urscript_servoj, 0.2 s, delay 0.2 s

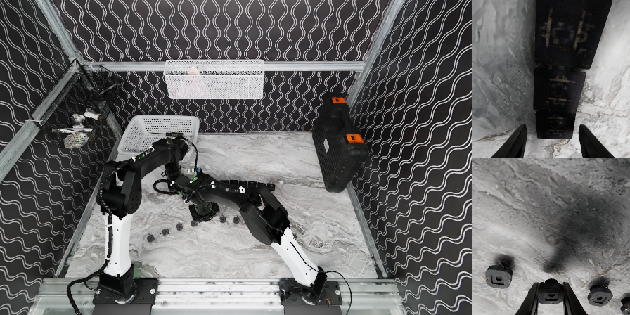R joints 56 131 107 -65 1 31, 253 59 31, 1 -1 -100, 42 -91 1, 24. L joints -17 127 97 -61 -3 55, 397 200 23, -2 6 -100, -95 -32 0, 53. Camera -125 -62 879, 63 0 -78, 0 -100 0
servoj([0.9792, 2.2886, 1.8612, -1.1332, 0.0208, 0.5408]) # right
rq_move(188) # right
servoj([-0.2960, 2.2121, 1.6849, -1.0708, -0.0464, 0.9665]) # left
rq_move(110) # left

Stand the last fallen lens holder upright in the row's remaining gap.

servoj([0.9731, 2.2890, 1.8073, -1.1035, 0.0044, 0.5349]) # right
rq_move(207) # right
servoj([-0.2940, 2.2097, 1.6400, -1.0311, -0.0450, 0.9848]) # left
rq_move(107) # left
